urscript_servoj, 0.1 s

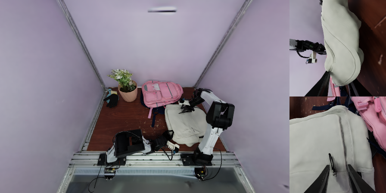R joints -10 121 98 -79 -32 -98, 371 -287 90, -8 57 -82, 99 -8 -15, 40. L joints -77 118 43 59 -23 85, 172 -149 68, 58 -77 -26, -14 22 -96, 34. Camera -51 61 790, 64 1 -77, 0 -100 -1
servoj([-0.1824, 2.1192, 1.7140, -1.3822, -0.5647, -1.7054]) # right
rq_move(137) # right
servoj([-1.3498, 2.0618, 0.7427, 1.0327, -0.4062, 1.4814]) # left
rq_move(155) # left

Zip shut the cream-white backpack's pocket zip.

servoj([-0.1057, 2.1227, 1.9077, -1.4949, -0.2955, -1.7130]) # right
rq_move(138) # right
servoj([-1.3515, 2.0611, 0.7418, 0.9485, -0.4147, 1.4707]) # left
rq_move(255) # left
